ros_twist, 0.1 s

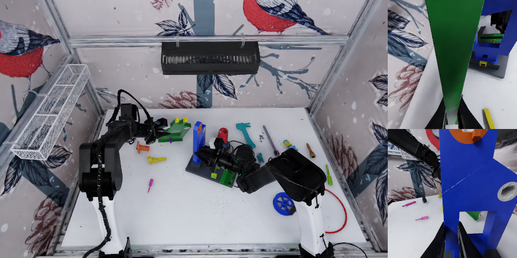R 381 50 142, 40 91 4, 92 -40 -2, 22. L 490 185 137, 35 -80 -49, -90 -15 -40, 16. Camera -126 71 876, 65 0 -76, -1 -100 0

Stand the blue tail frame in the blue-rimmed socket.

right_twist: {linear: {x: -0.001, y: 0.012, z: 0.000}, angular: {x: 0.00, y: 0.00, z: 0.00}}
right_gripper: {position: 0.000}
left_twist: {linear: {x: 0.000, y: 0.000, z: 0.000}, angular: {x: 0.00, y: 0.00, z: 0.00}}
left_gripper: {position: 0.000}
